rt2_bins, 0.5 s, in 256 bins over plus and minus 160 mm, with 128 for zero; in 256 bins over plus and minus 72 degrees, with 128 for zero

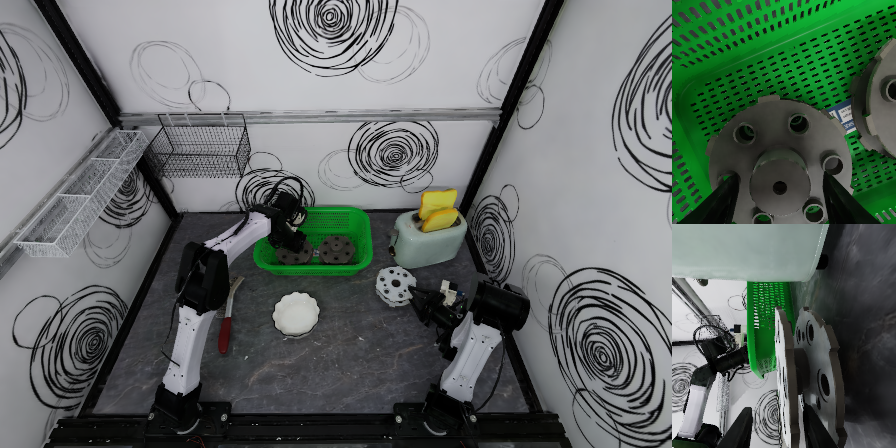R 314 -289 61, 73 67 -11, -9 -6 -99, 38. L 497 89 67, 32 -14 -93, -39 -92 0, 64. Camera -148 -69 882, 67 1 -74, 0 -100 -1

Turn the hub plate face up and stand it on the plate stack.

0 109 100 149 110 110 119 149 128 128 128 128 128 128 118
